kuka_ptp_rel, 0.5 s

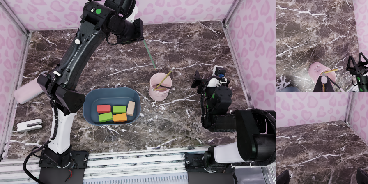R joints 0 89 13 65 2 3, 369 -310 110, 98 -4 -21, -5 -100 -5, 94. L joints -30 128 147 -74 15 -33, 432 -7 269, 32 -52 -79, -13 -85 50, 5. Camera -47 -10 851, 40 1 -92, 3 -100 0

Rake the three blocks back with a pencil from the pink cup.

L: PTP_REL {A1 6.32, A2 -0.82, A3 -3.87, A4 6.36, A5 3.33, A6 -1.39}
L: GRIP(0.0)
